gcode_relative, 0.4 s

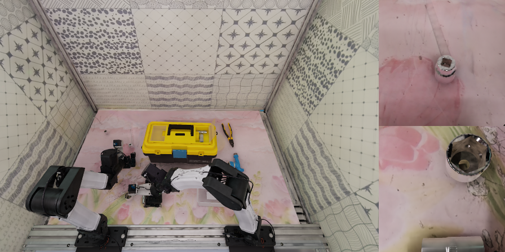R 148 142 26, -7 58 -81, 99 12 -1, 70. L 367 282 44, 85 -1 -53, 1 -100 3, 92. Camera -140 -52 873, 65 -1 -76, 0 -100 0

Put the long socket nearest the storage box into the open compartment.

T1 G91 G1 X0.3 Y0.7 Z0.5 A0.0 B0.0 C0.0 S70.2
